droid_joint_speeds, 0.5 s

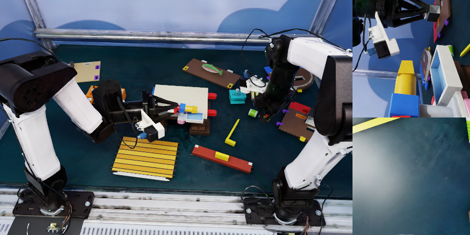R joints 3 86 65 -67 -1 -42, 257 -287 103, 1 2 -100, 71 -71 -1, 25. L joints -34 100 24 76 44 86, 243 -5 139, 19 -98 -3, -10 1 -99, 17. Camera -296 -34 686, 67 3 -74, 4 -100 0

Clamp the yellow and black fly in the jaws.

[0.45, 0.17, 0.29, -0.12, -0.03, -0.01, 0.76, 0.00, 0.00, 0.00, 0.00, 0.00, 0.00, 1.00]
